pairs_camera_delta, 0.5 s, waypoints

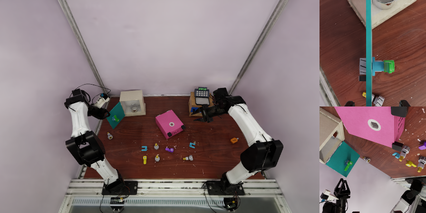R 209 63 761, -73 32 61, 27 95 -18, 30. L -354 46 824, 26 21 94, 88 34 -32, 44. Camera 873, -2 -64 -77

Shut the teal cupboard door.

R: position x=+0 y=+1 z=+0 rotation rx=-0.4 ry=-0.4 rz=-0.2 grip=-1 | L: position x=+3 y=-2 z=+30 rotation rx=+1.2 ry=-1.6 rz=+2.4 grip=-1
